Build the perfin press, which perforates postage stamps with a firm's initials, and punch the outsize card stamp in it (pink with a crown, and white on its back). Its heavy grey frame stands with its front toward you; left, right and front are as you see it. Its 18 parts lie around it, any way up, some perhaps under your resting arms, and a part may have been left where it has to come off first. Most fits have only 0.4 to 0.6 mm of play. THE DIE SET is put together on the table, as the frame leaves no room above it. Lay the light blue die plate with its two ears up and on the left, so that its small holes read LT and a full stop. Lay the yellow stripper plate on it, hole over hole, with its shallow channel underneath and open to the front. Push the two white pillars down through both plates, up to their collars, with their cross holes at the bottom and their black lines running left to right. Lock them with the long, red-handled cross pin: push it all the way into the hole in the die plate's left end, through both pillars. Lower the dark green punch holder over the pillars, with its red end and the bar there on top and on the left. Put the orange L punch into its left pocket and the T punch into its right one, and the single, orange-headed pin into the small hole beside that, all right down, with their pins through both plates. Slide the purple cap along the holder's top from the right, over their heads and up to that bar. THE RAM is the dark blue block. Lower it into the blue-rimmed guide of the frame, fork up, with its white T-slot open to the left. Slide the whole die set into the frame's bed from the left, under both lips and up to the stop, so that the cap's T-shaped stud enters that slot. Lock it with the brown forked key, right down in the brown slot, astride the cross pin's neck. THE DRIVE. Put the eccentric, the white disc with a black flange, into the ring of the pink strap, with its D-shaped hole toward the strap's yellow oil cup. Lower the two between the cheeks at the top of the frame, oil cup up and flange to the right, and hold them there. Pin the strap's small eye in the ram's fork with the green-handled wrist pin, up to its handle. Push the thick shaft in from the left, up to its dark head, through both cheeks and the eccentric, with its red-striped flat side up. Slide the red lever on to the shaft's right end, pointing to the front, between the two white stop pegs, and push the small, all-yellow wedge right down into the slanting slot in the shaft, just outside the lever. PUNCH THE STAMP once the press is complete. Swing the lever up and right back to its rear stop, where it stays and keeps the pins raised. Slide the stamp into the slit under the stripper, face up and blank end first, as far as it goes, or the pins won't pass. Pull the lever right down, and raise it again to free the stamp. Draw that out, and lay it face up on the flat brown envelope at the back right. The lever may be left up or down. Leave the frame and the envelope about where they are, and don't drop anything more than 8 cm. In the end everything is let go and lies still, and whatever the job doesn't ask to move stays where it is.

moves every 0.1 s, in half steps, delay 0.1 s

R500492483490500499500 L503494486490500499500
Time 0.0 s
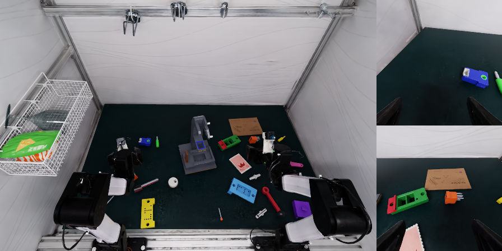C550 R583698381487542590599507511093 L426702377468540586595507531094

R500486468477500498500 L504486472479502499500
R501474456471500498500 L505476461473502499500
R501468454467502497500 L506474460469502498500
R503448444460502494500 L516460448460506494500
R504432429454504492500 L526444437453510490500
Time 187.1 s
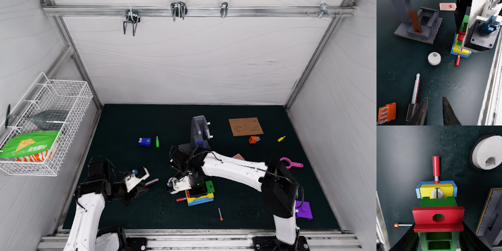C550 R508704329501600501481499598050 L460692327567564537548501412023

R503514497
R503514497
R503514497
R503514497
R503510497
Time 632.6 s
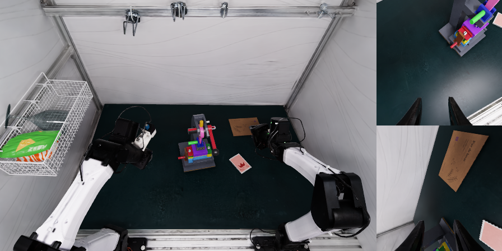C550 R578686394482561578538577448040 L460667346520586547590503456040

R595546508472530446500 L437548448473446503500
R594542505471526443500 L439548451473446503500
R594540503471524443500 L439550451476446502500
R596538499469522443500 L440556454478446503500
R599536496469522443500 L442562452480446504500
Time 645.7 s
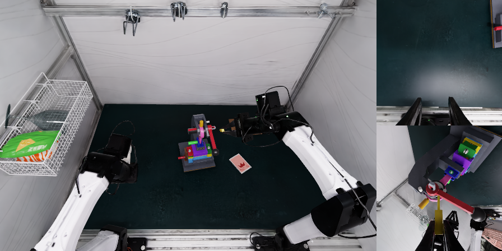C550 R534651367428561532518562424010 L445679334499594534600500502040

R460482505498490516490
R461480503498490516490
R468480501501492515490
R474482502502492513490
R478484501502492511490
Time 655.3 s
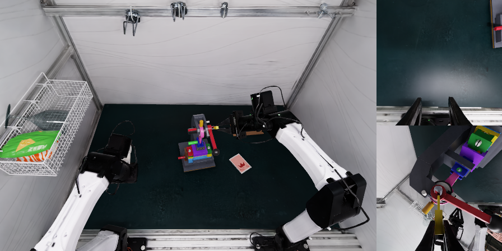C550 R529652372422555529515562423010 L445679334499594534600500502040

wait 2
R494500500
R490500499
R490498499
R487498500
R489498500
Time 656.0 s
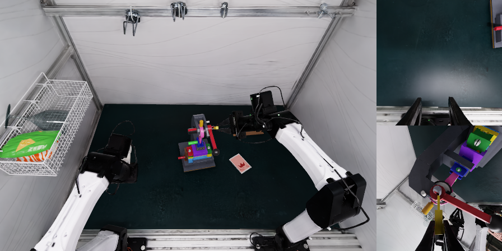C550 R529652371422555529514561422010 L445679334499594534600500502040

R493498502
R495496502
R495496502
R495496502
R495496502
R497496503
R497496503
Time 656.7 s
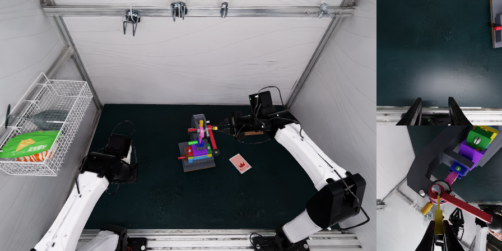C550 R528652371422555529515561422010 L445679334499594534600500502040

R499498504
hold
hold
hold
hold
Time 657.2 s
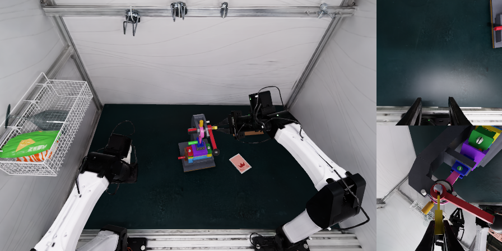C550 R528652371422555529514562423010 L445679334499594534600500502040

R501502503500500500508
R502504505
R502506507
R502508507
R503510510
R503512510
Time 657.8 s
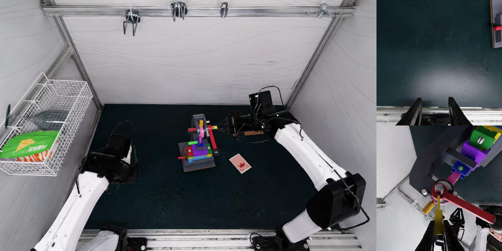C550 R528652372422554530514562423011 L445679334499594534600500502040

R501514509
R501518509
R501518509
R502518507
R500520506
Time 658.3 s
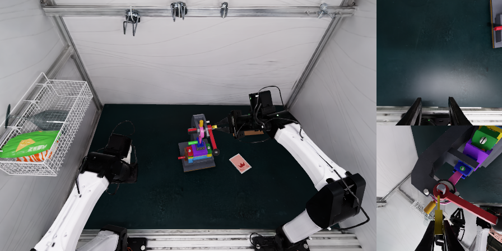C550 R528651372421554530514563424011 L445679334499594534600500502040

R501518504
R501518504
R501518503
R501512503
R500506500
R500504500
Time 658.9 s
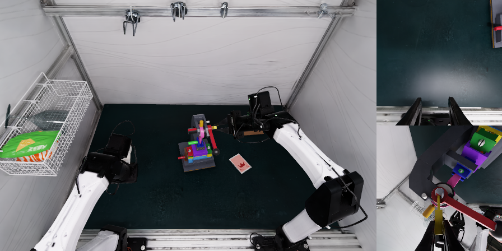C550 R528653373422555530514562423011 L445679334499594534600500502040

R500504500
R500504500
R500504500
hold
R500504500
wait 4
R503504499
R503504497
R501504496
R502504494
R504506495
R503508497
R503510499
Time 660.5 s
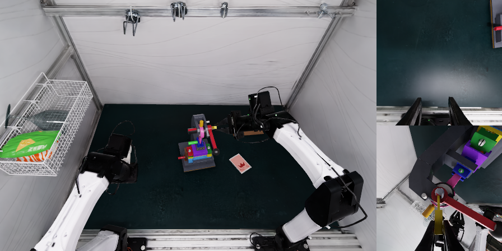C550 R528653373421554529515562423011 L445679334499594534600500502040

R502512501
R503514503
R502516505
R502516505
R502516505
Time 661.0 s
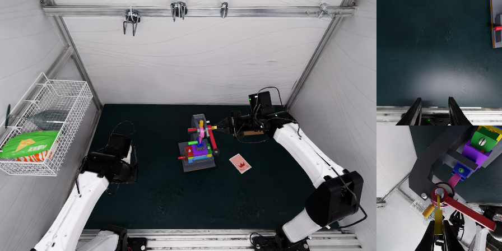C550 R528653373420553529514562423011 L445679334499594534600500502040

R504514506
R502514505
R502514505
R502514505
R503514503
R502514505
R502514505
R502514505
R502514505
R502514505
R503514503
R504512501
R505508498
R504506495
R505504491
R505504491
R505504491
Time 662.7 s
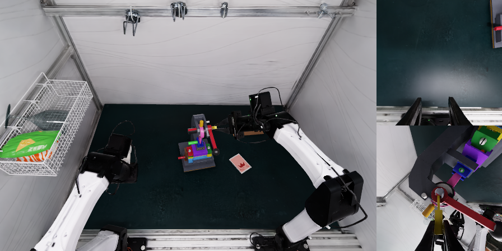C550 R528653373420553528514563424011 L445679334499594534600500502040

R505504491
R505504491
R505504493
R505502493
R501494490
R501494490
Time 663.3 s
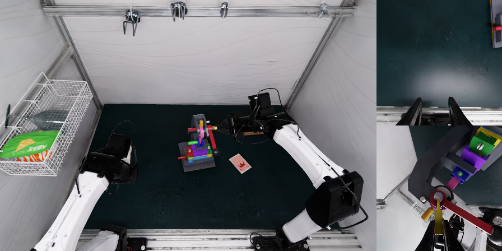C550 R528655373422555530514563424011 L445679334499594534600500502040

R501492490
R501492490
R501492492
R501492492
R501492492
R499496496
R496502501
R494506506
R493510508
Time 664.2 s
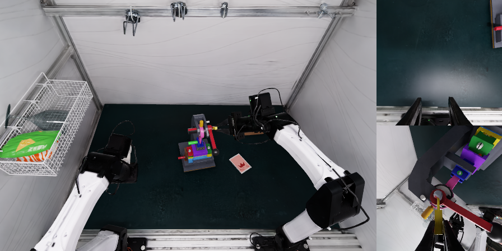C550 R528654373422555530514563424011 L445679334499594534600500502040

R493512513
R493516514
R492518518
R493522521
R493522521
R493524519
R493522519
R493522519
R493522519
R493522519
R495518515
R497508508
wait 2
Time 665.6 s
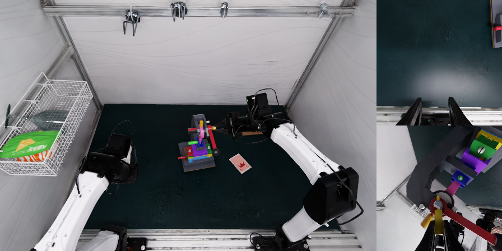C550 R527657375422555530515562423011 L445679334499594534600500502040

hold
R498502499
R499504502
R499504502
R499504502
R497504501
R497504501
R499504502
R499504502
R501504503
R499504502
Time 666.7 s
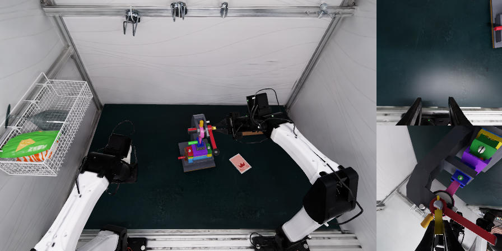C550 R527657375421554529514562423011 L445679334499594534600500502040

R499504502
hold
R499504502
R499504502
R499504502
R498502499
R497500497
R497500497500500500514
R497500497500500500514
R497494497500500500509
R498478499506500502500
R498478499506500502500
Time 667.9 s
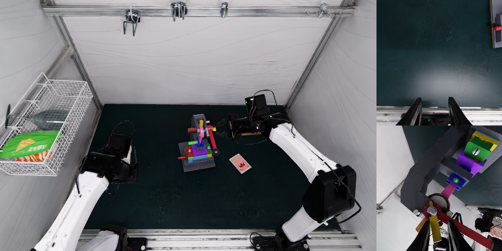C550 R527660375422556528515560421024 L445679334499594534600500502040

R498478499506500502500
R523464489506498502500
R543450481506496500500
R548446477508496501500
R541444478516490502500
R525444483527484501500
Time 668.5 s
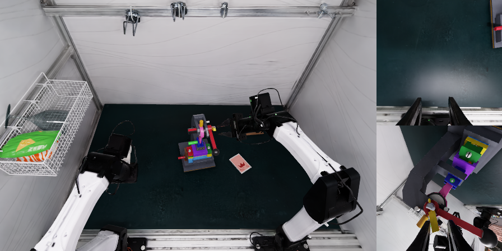C550 R533658373424559527516558420024 L445679334499594534600500502040

R514444490535480502500
R514442496540478501500
R515442499544478503500
R514442503546478501500
R512446502553476500500
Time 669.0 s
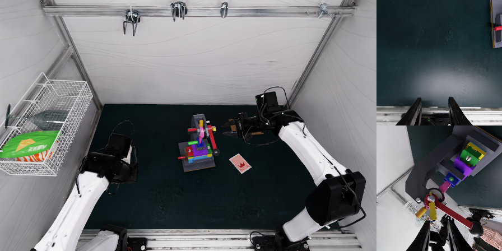C550 R535656372423558527524566429024 L445679334499594534600500502040

R509448503558472499500
R509452503564470499500
R509458505566470498500
R506464506566470498500
R504464508566470498500
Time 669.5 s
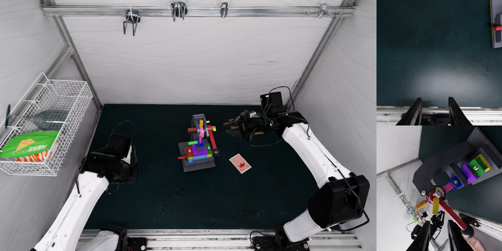C550 R537654372421554529536579451024 L445679334499594534600500502040

R504464508569470497500
R504464508571470497500
R504462506572472495500
R504462508573472496500
R504462506573472496500
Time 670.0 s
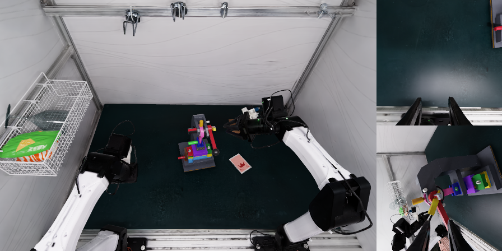C550 R538655373419549531546587481024 L445679334499594534600500502040

R504462506573472496500
R504462506572474495500
R504462506573474496500
R503462503574474494505
R505464504574474494505
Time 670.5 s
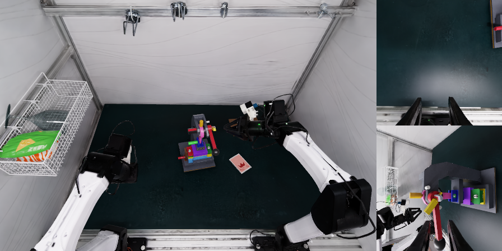C550 R538656373416543534551584518026 L445679334499594534600500502040

R504464501574474494500
R504464499574476494500
R503464497575476492500
R503462499575476492500
R504462499577476493500
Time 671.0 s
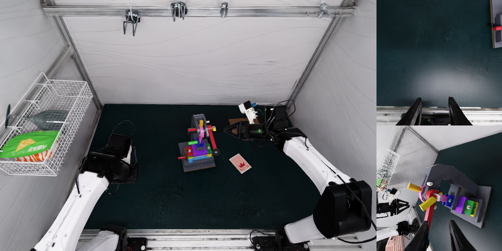C550 R538658373415538536552570549028 L445679334499594534600500502040

R505466498575478492500
R505464498559484495500
R503460497545488499500
R503456499535490504500
R503460497527492503500
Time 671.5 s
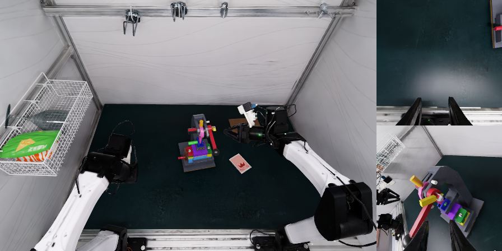C550 R538658373414534537550554567028 L445679334499594534600500502040

R503464497522494503500
R505466498520496505500
R503470497518496504500
R501480498511496504500
R500492500
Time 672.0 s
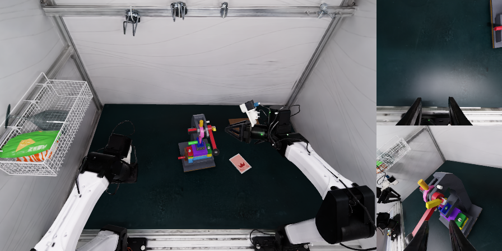C550 R539653373412529538548548574028 L445679334499594534600500502040

hold
R500504500
R500506500
R499506502
R499506502
R499504502
R499504502
R499506502
R499504502
R499504502
R501508498512498496500
R501510496526494492500
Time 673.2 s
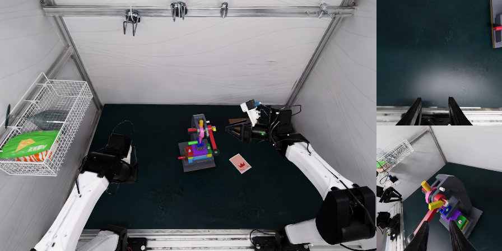C550 R539653373412528538547547575028 L445679334499594534600500502040

R502512494540490489500
R500502494551488486500
R501494492560486487500
R501488490564484486500
R501484485566484487500
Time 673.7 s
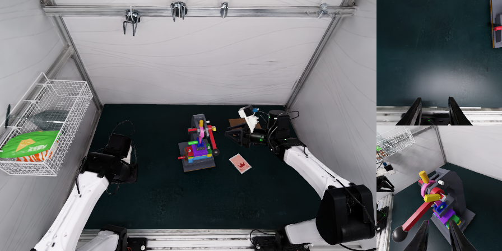C550 R539659372411526538544526586028 L445679334499594534600500502040

R501482485566484487500
R502482484566486487500
R503484486566486487500
R502484484566486487500
R502486484564486486500
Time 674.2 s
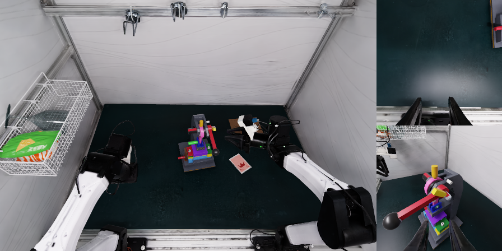C550 R539660369410522538538496592028 L445679334499594534600500502040

R500486481564488486500
R502486482564488486500
R501488479564488486505
R501488479564488486505
R500488477564488486500
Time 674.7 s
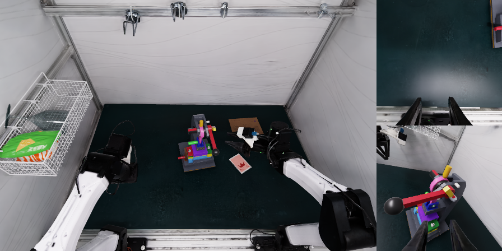C550 R539662366409517538530464588031 L445679334499594534600500502040

R500488477564488486500
R498488476564490486500
R498490476564490486500
R498490476564490486500
R498490476564490486500
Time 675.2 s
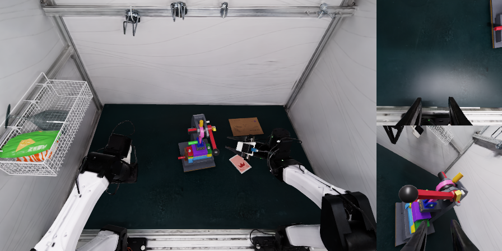C550 R539664362408511537520432570032 L445679334499594534600500502040

R498490474564492486500
R497492473562492486500
R497492473562492486500
R497492473562492486500
R495494471562492486500
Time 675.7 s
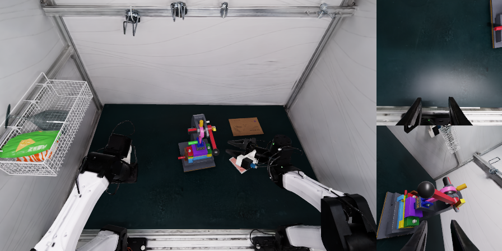C550 R539665358407507536510411544032 L445679334499594534600500502040

R493494470562492486500
R491492471562492486500
R491492471562492488500
R488492473562494488500
R488494473562494488500
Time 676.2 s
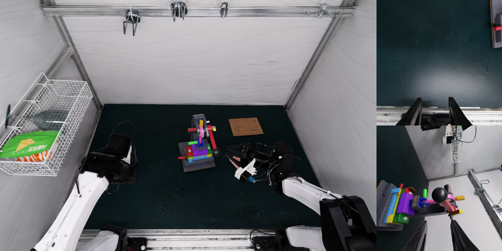C550 R538667353406504534501401513032 L445679334499594534600500502040

R483490481550496490500
R482488492539498492500
R479488499529498495500
R482492504523500495500
R482496509518502496500
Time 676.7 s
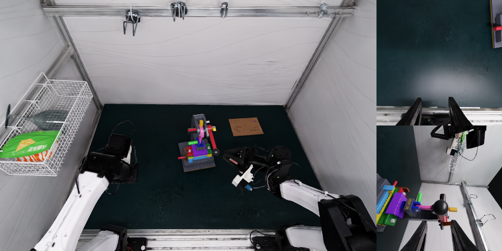C550 R534666350404501529496401490032 L445679334499594534600500502040

R483496511516504497500
R488494511511504498500
R494492511509506499500
R498490512506506500500
R499490510506504500500
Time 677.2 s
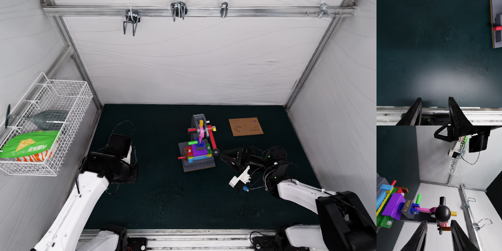C550 R533667350405501530495401486032 L445679334499594534600500502040

R497490508
R497490508
R497492508
R497492508
R498494506
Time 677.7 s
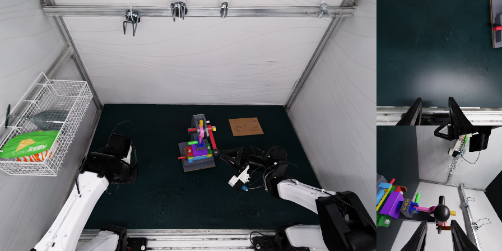C550 R532666350405500531494401484032 L445679334499594534600500502040

R499496502
hold
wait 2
R488498509498502499500
R478496514
R473496518498504499500
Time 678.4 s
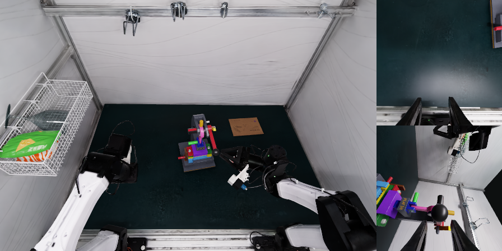C550 R531665351405500531495402482032 L445679334499594534600500502040

R479504518496506499500
R484508516494506498500
R487506514496504499500
R485504512
R486506510
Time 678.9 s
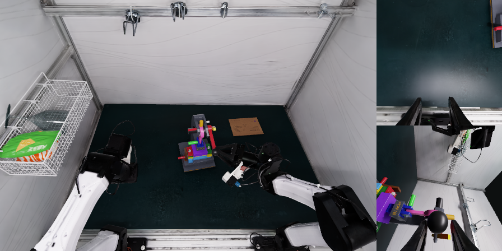C550 R526664354405500532494402483032 L445679334499594534600500502040

R485504507
R487504506
R494504506
R499504504
R501504504
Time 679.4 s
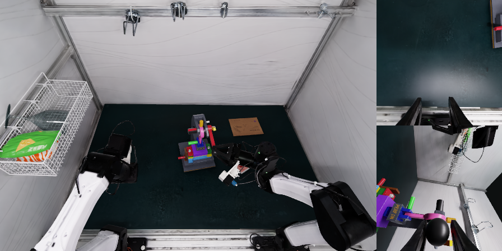C550 R524665355405500532494402483032 L445679334499594534600500502040

R499504502
hold
hold
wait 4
R501490498485500505500
R501480496471502511500
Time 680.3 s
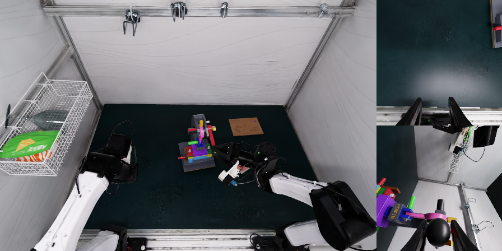C550 R524665355406501533494401484032 L445679334499594534600500502040

R501476496461502514500
R501472496459502515500
R501474496459500515500
R501476496457500515500
R503468499454500516500
